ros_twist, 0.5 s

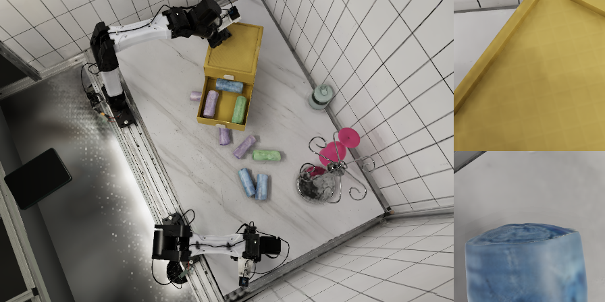R 186 -459 70, -13 -22 -97, -84 55 -1, 36. L 486 265 236, 69 -5 -73, -8 -100 0, 0. Camera 163 -364 1391, 10 20 -97, 89 -45 0

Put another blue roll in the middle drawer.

right_twist: {linear: {x: 0.000, y: 0.000, z: -0.002}, angular: {x: 0.01, y: -0.01, z: 0.00}}
right_gripper: {position: 0.014}
left_twist: {linear: {x: 0.000, y: 0.000, z: 0.000}, angular: {x: 0.00, y: 0.00, z: 0.00}}
left_gripper: {position: 0.000}
